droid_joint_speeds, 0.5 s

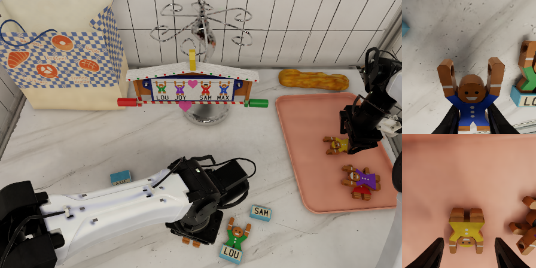R joints -14 132 111 -70 -1 77, 431 -405 42, -1 2 -100, -100 1 1, 63. L joints -58 109 78 -59 -1 -38, 188 10 53, 1 0 -100, -34 -94 0, 33. Camera 4 5 714, 56 -1 -83, -1 -100 1

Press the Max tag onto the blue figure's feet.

[0.11, -0.30, -0.48, 0.19, -0.02, -0.34, 0.31, 0.28, -0.46, -0.33, 0.02, -0.07, 0.28, 1.00]
